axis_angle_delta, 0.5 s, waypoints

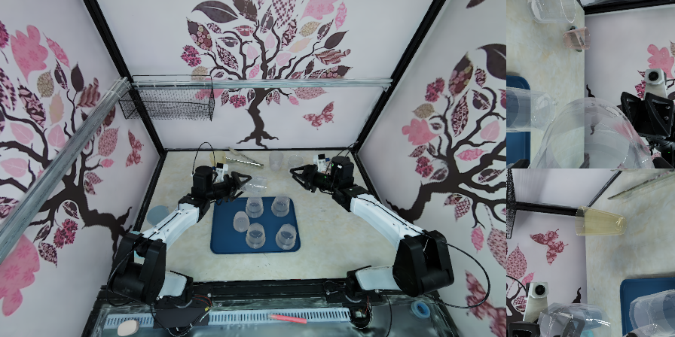R 373 -114 245, 57 76 -31, -3 -36 -93, 34. L 342 81 224, 44 -86 -27, 0 -30 95, 71. Camera -132 69 878, 64 -2 -76, -3 -100 1

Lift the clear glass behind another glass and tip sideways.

right position: 6.3 -6.4 -3.0; rotation: -1.00 0.08 0.00 37.2; gripper: 4.0
left position: -0.5 4.8 0.2; rotation: 0.97 -0.19 -0.17 36.8; gripper: 3.1
